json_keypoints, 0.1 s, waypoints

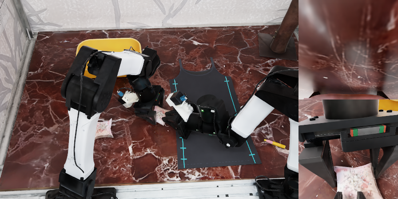R 256 37 38, 50 76 -41, 84 -55 0, 19. L 288 72 14, -15 -34 -93, 92 -40 0, 64. Camera -315 130 883, 61 -3 -79, -5 -100 0
{"right": {"points": [196.1, -54.1, 87.3, 239.5, 48.1, 37.7, 272.0, 26.8, 37.6]}, "left": {"points": [306.4, 113.0, 125.7, 326.7, 55.5, 14.2, 250.0, 88.6, 14.5]}}

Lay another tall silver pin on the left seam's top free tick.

{"right": {"points": [198.1, -49.8, 88.3, 241.8, 52.3, 39.0, 274.3, 30.8, 38.6]}, "left": {"points": [306.2, 112.8, 125.5, 316.8, 59.2, 14.3, 260.0, 83.8, 14.2]}}
